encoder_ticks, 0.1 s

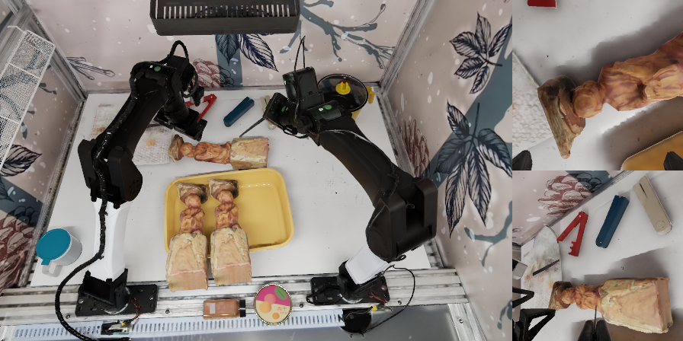R joints 22 92 83 -33 -6 48, 420 -111 242, 64 40 -66, -15 -78 -61, 1. L joints -20 133 135 -85 1 10, 445 137 141, 11 -4 -99, -50 -87 -2, 89. Camera -129 -45 883, 50 -3 -86, -4 -100 1
2303,3097,2987,1676,1980,2590,1,1818,3566,3588,1086,2054,2158,89

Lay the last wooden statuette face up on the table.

2358,3151,3050,1677,2048,2624,0,1825,3573,3589,1086,2043,1907,90
